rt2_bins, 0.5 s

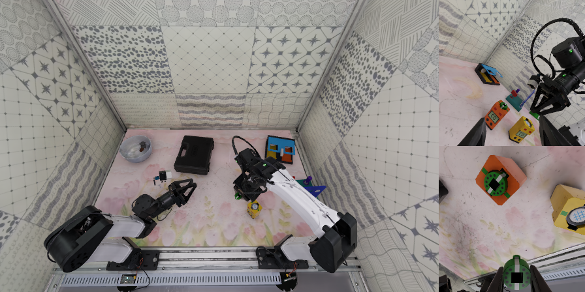R 207 -133 173, 8 26 -96, -67 -70 -24, 29. L 240 67 202, 54 -82 17, -71 -34 62, 58. Camera -106 -40 878, 63 -1 -78, -1 -100 1

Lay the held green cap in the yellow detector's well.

0 119 105 112 90 119 109 204 128 128 128 128 128 128 93
